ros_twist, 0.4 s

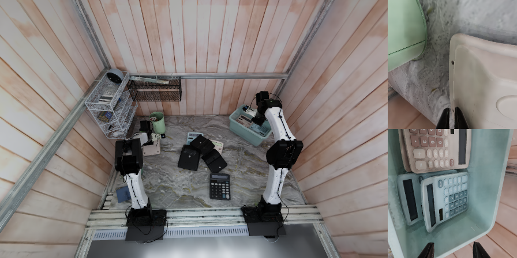R 495 -372 213, 38 -31 -87, 61 -62 49, 38. L 500 375 32, 53 17 -83, -83 -9 -55, 4. Camera -120 66 893, 63 -2 -78, -3 -100 0

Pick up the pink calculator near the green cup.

right_twist: {linear: {x: 0.000, y: 0.000, z: 0.000}, angular: {x: 0.00, y: 0.00, z: 0.00}}
right_gripper: {position: 0.038}
left_twist: {linear: {x: -0.092, y: -0.029, z: 0.002}, angular: {x: 0.00, y: -0.01, z: 0.00}}
left_gripper: {position: 0.003}
